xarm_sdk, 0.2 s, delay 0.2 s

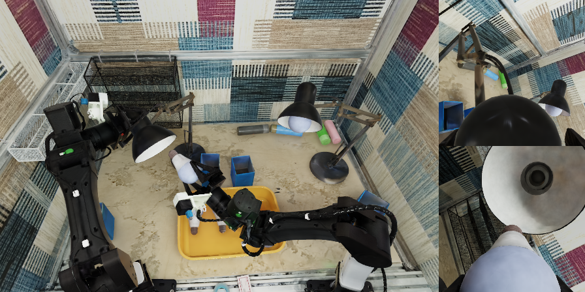R 239 154 304, 67 71 21, 17 -43 89, 64. L 336 293 413, 73 -66 -19, -19 -47 86, 80. Camera -163 71 886, 65 0 -76, 1 -100 0
right.set_servo_cartesian([239.1, 153.5, 304.2, 76.5, -24.1, 142.1])
right.set_gripper_position(593)
left.set_servo_cartesian([336.3, 292.9, 412.5, 102.5, -28.0, 42.0])
left.set_gripper_position(738)

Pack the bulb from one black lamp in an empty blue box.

right.set_servo_cartesian([268.5, 97.6, 291.1, 88.6, -26.3, 132.9])
right.set_gripper_position(496)
left.set_servo_cartesian([312.1, 320.0, 423.9, 103.3, -30.0, 43.2])
left.set_gripper_position(735)
